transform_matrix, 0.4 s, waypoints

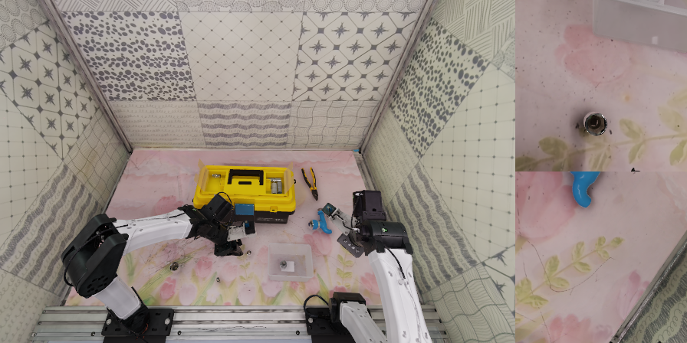R 186 -344 196, 42 -20 -89, 60 -68 44, 54. L 204 8 65, -6 -55 -83, -99 -8 12, 35. Camera -140 -52 873, 65 -1 -76, 0 -100 0
right matrix: 0.687 0.595 0.416 0.186 0.709 -0.675 -0.204 -0.344 0.160 0.435 -0.886 0.196; gripper: 0.054
left matrix: 0.130 -0.990 -0.058 0.204 -0.830 -0.077 -0.553 0.008 0.543 0.121 -0.831 0.065; gripper: 0.035

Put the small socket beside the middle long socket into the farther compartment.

right matrix: 0.687 0.595 0.417 0.187 0.708 -0.676 -0.204 -0.344 0.160 0.435 -0.886 0.196
left matrix: 0.044 -0.999 -0.019 0.207 -0.696 -0.017 -0.717 0.015 0.716 0.044 -0.696 0.071; gripper: 0.036
